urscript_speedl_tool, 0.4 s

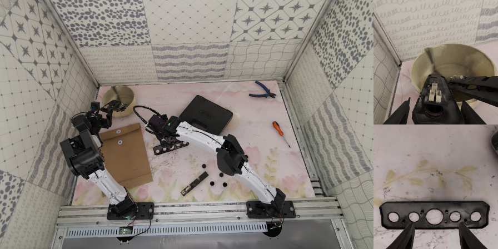R -101 918 451, -8 96 28, 95 -1 31, 55. L -441 867 597, 12 26 96, 98 14 -16, 64. Camera 977, -2 86 51, 100 2 0

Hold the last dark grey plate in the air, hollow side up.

speedl(in_tool([-0.002, 0.000, 0.005, -0.01, -0.01, 0.01]), a=5) # right
rq_move(102) # right
speedl(in_tool([0.001, 0.009, -0.043, -0.04, -0.03, -0.02]), a=5) # left
rq_move(80) # left
